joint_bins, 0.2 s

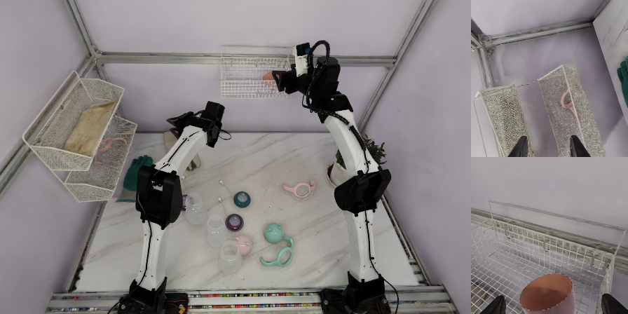R joints 12 133 150 -22 -16 -3, 629 -113 415, 88 47 -10, 48 -88 2, 77. L joints -21 125 119 -48 -71 47, 523 280 261, 51 82 -27, -28 -14 -95, 32. Camera -143 82 870, 65 -3 -76, -2 -100 2

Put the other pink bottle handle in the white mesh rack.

128 119 121 134 128 128 208 119 123 118 131 133 130 88
